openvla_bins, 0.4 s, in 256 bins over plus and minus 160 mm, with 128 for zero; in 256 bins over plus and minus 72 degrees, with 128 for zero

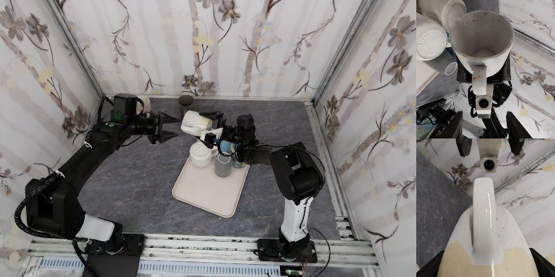R -28 -49 899, -93 -29 25, 19 -91 -36, 89. L -114 -39 812, 87 0 49, 20 -91 -36, 47. Camera 921, 0 -56 -83

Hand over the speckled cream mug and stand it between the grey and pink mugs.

128 128 128 129 128 127 131 128 129 128 128 128 128 131
